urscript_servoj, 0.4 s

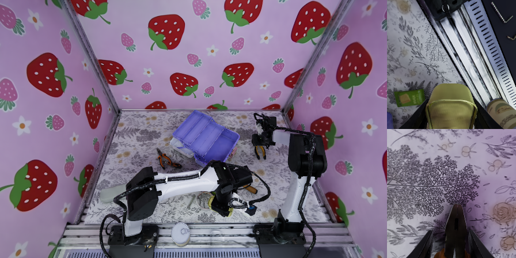R joints -3 120 74 -16 -4 -6, 480 -323 17, 48 4 -88, 6 -100 -1, 45. L joints -72 109 91 -64 14 46, 79 -76 125, -19 -19 -96, -86 50 7, 55. Camera -124 53 877, 63 0 -78, -1 -100 0
servoj([-0.0532, 2.0897, 1.2976, -0.2819, -0.0761, -0.1106]) # right
rq_move(130) # right
servoj([-1.2630, 1.9052, 1.5828, -1.1171, 0.2424, 0.8047]) # left
rq_move(102) # left

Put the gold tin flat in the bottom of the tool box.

servoj([0.0249, 1.7300, 1.1744, -0.6993, -0.0655, -0.3958]) # right
rq_move(128) # right
servoj([-0.9060, 2.1148, 1.9902, -1.2019, 0.5854, 1.1217]) # left
rq_move(146) # left
